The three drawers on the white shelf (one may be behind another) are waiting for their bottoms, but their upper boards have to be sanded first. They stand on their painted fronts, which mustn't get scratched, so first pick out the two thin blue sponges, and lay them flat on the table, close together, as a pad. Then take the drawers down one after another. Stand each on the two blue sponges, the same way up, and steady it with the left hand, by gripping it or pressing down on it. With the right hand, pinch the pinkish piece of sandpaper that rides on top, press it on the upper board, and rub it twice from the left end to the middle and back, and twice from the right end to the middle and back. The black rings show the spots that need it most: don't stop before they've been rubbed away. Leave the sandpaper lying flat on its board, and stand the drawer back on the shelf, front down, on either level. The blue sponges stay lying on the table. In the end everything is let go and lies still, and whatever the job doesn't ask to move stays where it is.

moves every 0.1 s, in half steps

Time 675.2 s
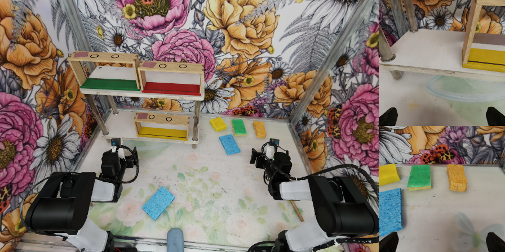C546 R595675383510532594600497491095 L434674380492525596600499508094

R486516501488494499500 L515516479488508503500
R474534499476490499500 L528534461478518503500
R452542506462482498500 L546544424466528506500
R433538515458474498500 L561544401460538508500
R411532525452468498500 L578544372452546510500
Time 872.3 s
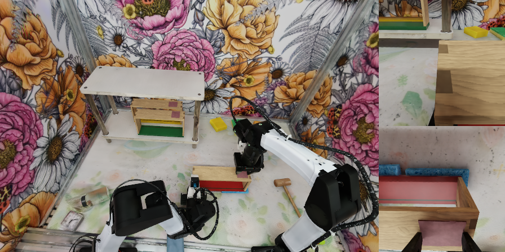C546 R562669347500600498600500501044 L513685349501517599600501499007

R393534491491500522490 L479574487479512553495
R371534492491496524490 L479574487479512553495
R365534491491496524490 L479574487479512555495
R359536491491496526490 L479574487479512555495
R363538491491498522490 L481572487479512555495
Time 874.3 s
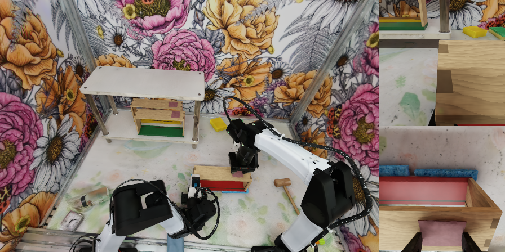C546 R559669348501600499600499502044 L514685349501517599600501498007

R543520484492500502490 L473576485479510553495
R480516491495498522490 L473576485479510553495
R431524487495498524490 L473576485479510553495
R401532487493498524490 L473576485479510553495
R385532488493498522490 L473576485479510553495
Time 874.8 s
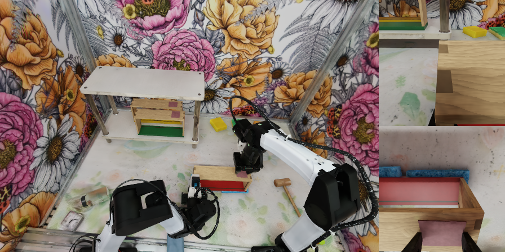C546 R560669348500600499600500501044 L514685349501517599600501498007

R371532488491496524490 L473576485479510553495
R369534491491500524490 L473574485479510553495
R365536491491500524490 L475574485479512555495
R371538490491500520490 L475574485479512555495
R373540490491500518490 L475574485479512555495
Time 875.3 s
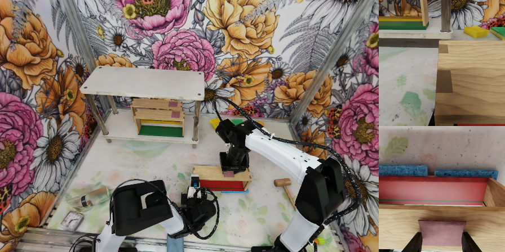C546 R547669347500600500600500502044 L513685349501517599600501499007

R387532492493500512490 L475574485479512555495
R398524493496502506490 L477574485479512555495
R465524486493502484490 L477572485479512555495
R535526480490504464490 L477572485479512555495
R579536472484504463490 L477572485479512555495
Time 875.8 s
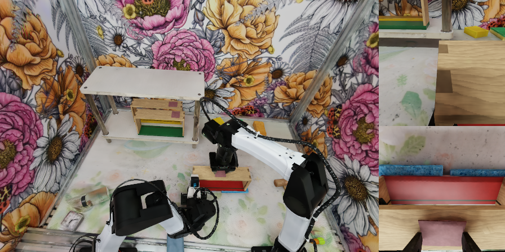C546 R539669347504600499600496503044 L513685349501517599600500499007

R612544466478502459490 L477572485479512555495
R626542462478500459490 L477572485479512555495
R638540463478500461490 L477574485479512555495
R646538463478500457490 L477574485479512553495
R648538462478500457490 L475574485479512553495
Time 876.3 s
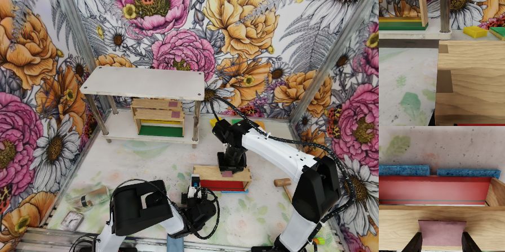C546 R548669348502600499600498502044 L514685349501517599600501499007

R644536461478498459490 L473576485479512553495
R642536461478498461490 L473576483479512553495
R625528468485498473490 L473576483479510553495
R605520477491500484490 L473576483479510553495
R561510485498500492490 L473576483479510553495
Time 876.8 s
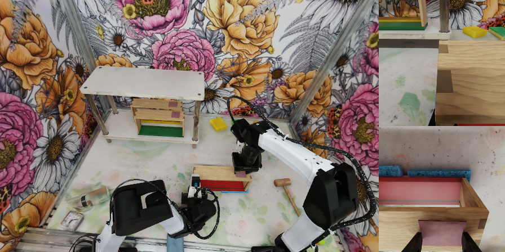C546 R560669348501600499600499502044 L514685349501517599600501498007

R514496493502498500490 L471576483479510553495
R494498494 L471576483479510553495
R494498494 L471576483479510553495
R496498494 L471576483479510553495
R496498494 L471576483479510553495
R496498494 L473574483479510553495
R496498494 L473576483479510553495
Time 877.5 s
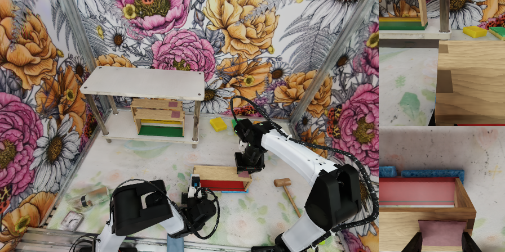C546 R563669348502600499600499501044 L514685349501517599600501498007

R496498494 L471576483479510553495
R498498494 L471574483479510553495
R502498496 L473574483479510553495
R502500498 L473574483479510553495
R502500498 L473574483479510553495
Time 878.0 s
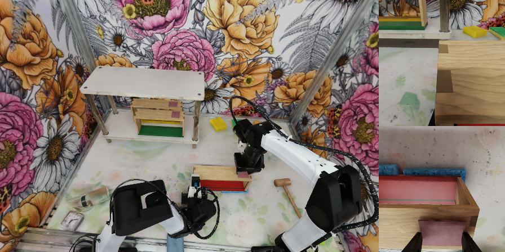C546 R562669347501600500600499502044 L514685349501517599600501499007

L473574483479512553495
L473574483479512555495
L473574483479512555495
R502500500500502500520 L473574483479512555495
R502500500500502500520 L473574483479512555495
R502500500500502500514 L473574483479512555495
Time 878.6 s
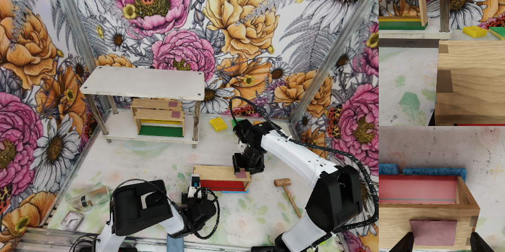C546 R562669347501600499600499502062 L514685349501517599600501499007

L473574483479512555495
L473574483479510555495
L473574483479512555495
R502482496 L473574483479512555495
R504466492498500498500 L473574483479512555495
R502460496 L473574483479510555495
R498458506502500500500 L473574483479510555495
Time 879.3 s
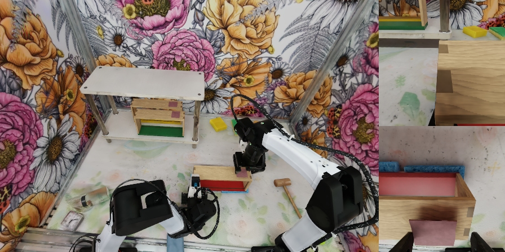C546 R563666347501600499600499502062 L514685349501517599600501499007

R498472506 L473574483479512555495
R500486502 L473574483479512555495
R502492500 L473574483479512555495
R500492502 L473574483479512555495
R500492504 L473574483479512555495
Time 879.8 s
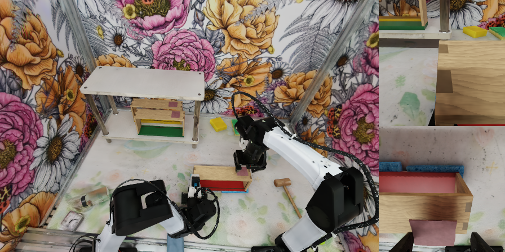C546 R563664347501600499600499502062 L514685349501517599600501499007

R500492504 L473574483479512553495
R500494504 L473574483479512555495
L471574483479510555495
L473574483479510555495
L473574483479512555495
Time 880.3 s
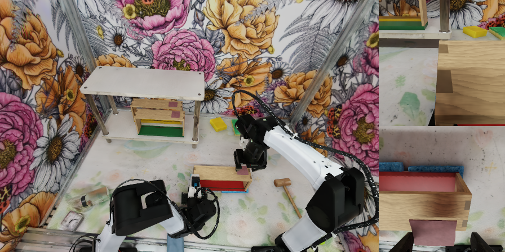C546 R562662347501600500600499502062 L514685349501517599600501499007

R500504502 L473574483479512553495
R500504502 L473574483479512555494
R500504502 L473574483479510555495
R502504502 L473574483479512555495
L471574483479512555495
L473574483479510555495
L473574483479510555495
R494512504502500502500 L473574483479512555495
R490524508 L473574483479512555495
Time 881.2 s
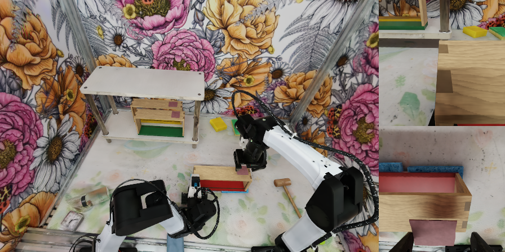C546 R562663347501600500600499502062 L514685349501517599600501499007

R490534506 L473574483479510555495
R492540500 L471574483479510555495
R494534496 L473574483479512553495
R494526494500498500500 L473574483479512553495
R496524494498498500500 L473574483479512555495
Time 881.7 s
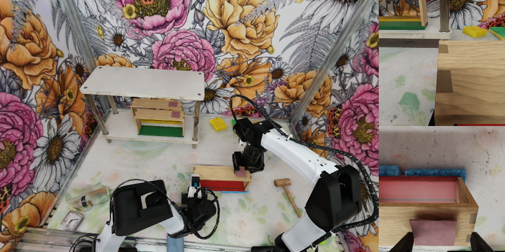C546 R562668348501600500600499501062 L514685349501517599600501499007

R498526492496498498500 L473574483479510555495
R499526490494500498500 L471574483479510555495
R499524490494500498500 L471574483479510555495
R484520493496498504500 L473574483479512553495
R468516496499498510500 L473574483479510553495
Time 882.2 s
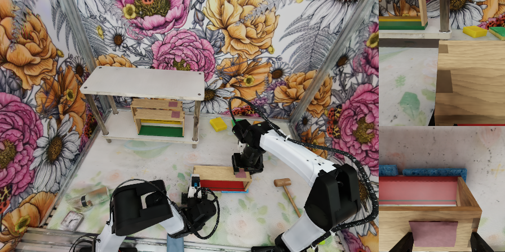C546 R562670347502600499600498501062 L514685349501517599600501499007

R466514496498498508500 L473574483479510553495
R468512496498498506500 L473574483479512553495
R476506497500498504500 L473574483479512555495
R484498499500498504500 L473574483479512555495
R486486495498496504500 L473574483479512555495
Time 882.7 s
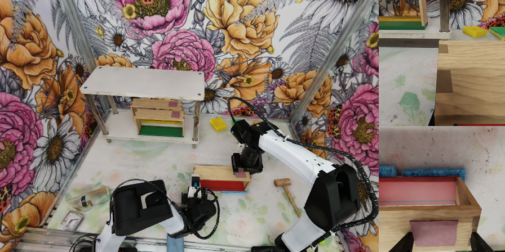C546 R562669347504600500600496500062 L514685349501517599600501499007

R486472493 L473574483479512555495
R488470495 L473574483479512555495
R490474495 L473574483479512555495
R492486492 L473574483479512555495
R494494490 L473574483479512555495
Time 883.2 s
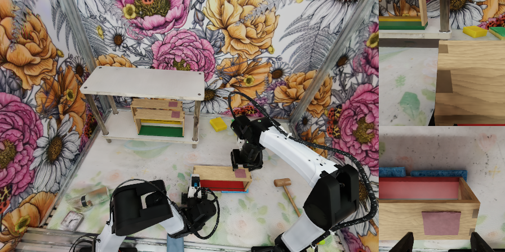C546 R560665348503600501600497501062 L514685349501517599600501499007

R494500490 L473574483479512555495
R494500490 L473574483479512555495
R492500492 L473574483479512555495
R492500492 L473574483479512555495
R494500494 L473574483479512555495
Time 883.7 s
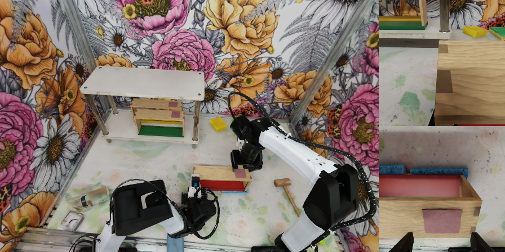C546 R560665347502600499600498501062 L514685349501517599600501499007

R496500496 L473574483479512555495
L473574483479512555495
L473574483479512555495
L473574483479512555495
L473574483479512555495
R522494497500496500500 L484540491488506533495
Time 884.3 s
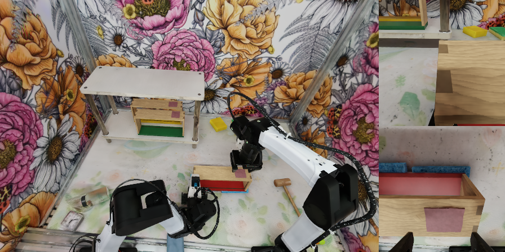C546 R559665347502600499600499502062 L514685349501517599600501499007

R544488492500492500500 L494504500497500510495
R581476488498490500500 L498486502502496500495
R613464484498490500500 L502466506505494488495
R635454479498492500500 L502470506503496490495
R641452475498490500500 L502470506503496490495
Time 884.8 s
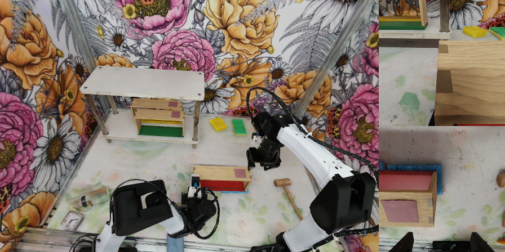C546 R577660347501600497600499501062 L514685349501517599600501499007

R629454477498492500500 L502470506503496490495
R613456484502492500500 L502470504503496490495
R587464488502492500500 L504444504505494486495
R572470488502494500500 L504418506505494484495
R550478489502496500500 L502388508505496484495
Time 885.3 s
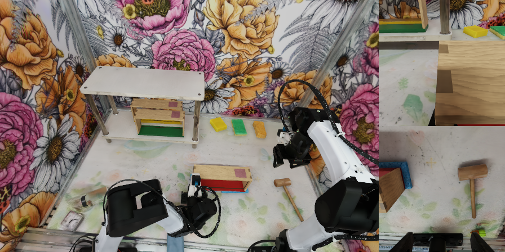C546 R598653346500600499600500499062 L513682349501518598600504498007

R534486492502498498500 L501362510507498480495
R518494493 L485344519509500478495
R512496493 L467338528509502476495
R510498495 L438342541507504480495
R510496495 L420350546505506482495
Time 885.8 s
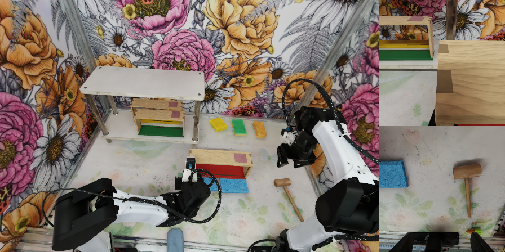C546 R600652346500600499600500500062 L506657353503518598600501497007

R510496495 L410358545505508486494
R510496495 L410366541505510488495
R508498498 L414368538505512490494
R504498498 L418362538507514488494
L424346540509514486494
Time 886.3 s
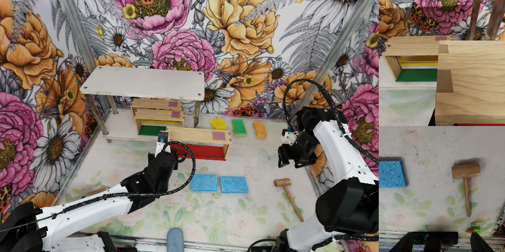C546 R601652346500600499600500500062 L484638362503521598600503496007

L428328538515516481494
L428318536517516481495
L426318534519516481494
L426320532521514483494
L425322528521514485495
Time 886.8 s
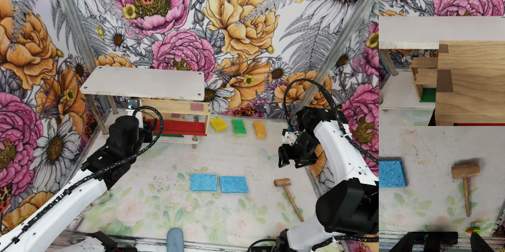C546 R601652345501600499600499500062 L463614372503522598600501497007

L435332523523512487494
L443344525523512487494
L461372524523510489494
L469390522522510491494
L485416517518508495494
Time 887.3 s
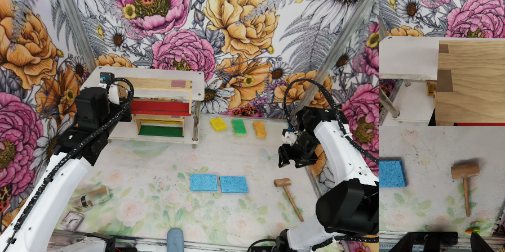C546 R601652345501600499600499500062 L449599378503523597600499497007

L491432514516506497494
L498434508520504495494
L502430504524504493494
L502418500530502490495
L502410500532502490495
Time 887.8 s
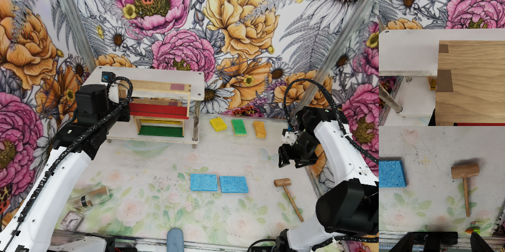C546 R601652345501600499600499500062 L448602379504529596600502495007

L500410500533502488494
L500410500533502488495
L500414502531502488495
L502418502530500490494
L502432502526500491495
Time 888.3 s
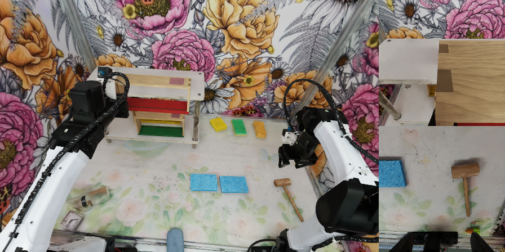C546 R601652345501600499600499500062 L448596379505523597600500495007

L500452502520500493494
L500472502514500495495
L500482500510500497495
L498490498
hold
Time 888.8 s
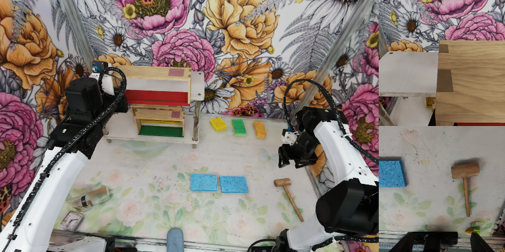C546 R601652345501600499600499500062 L448589379506514599600497494007

L498508500
L500516502
L500518504494498502495
L500516502494500502494
L500512502
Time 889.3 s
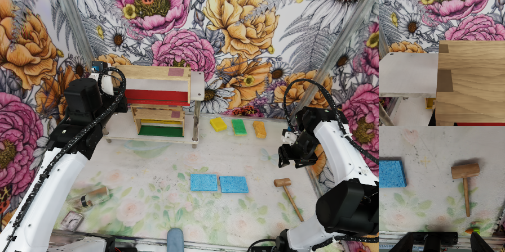C546 R601652345501600499600499500062 L448590379506513599600497494007

L500510502
L500510502
L500510502
L500510502
L500510502
L500508502
L500504502
L500504502
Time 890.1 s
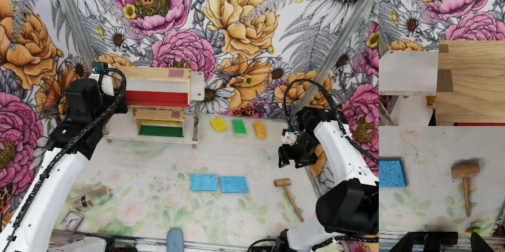C546 R601652345501600499600499500062 L448590379506515599600497494007

hold
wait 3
L501500522
L504498540
L506498574
L505484592504500502495
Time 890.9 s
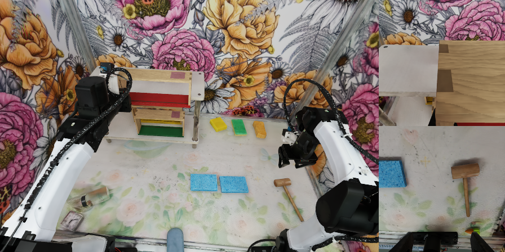C546 R601652345501600499600499500062 L449596385506520598600498494007

L503472604508500502495
L503462606510502501494
L503456606512502499495
L505454604514502499495
L506462582514502499495
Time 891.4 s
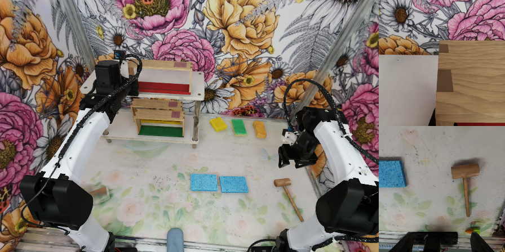C546 R601652345501600499600499500062 L450599410504524597600500496007

L505474560514504499495
L503486528514504497495
L501488510514502497495
L500502502508502500495
L500514498504502502495
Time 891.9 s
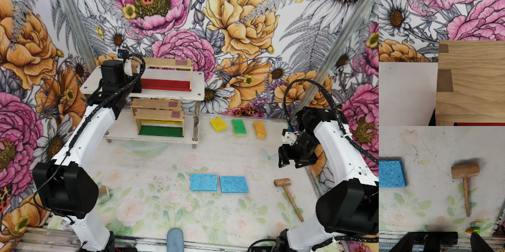C546 R601652345501600499600499500062 L450600417505520598600500495007

L500518494498502502495
L498522492494502502495
L497522490492502502540
L497522490490502503540
L497520490490502503527
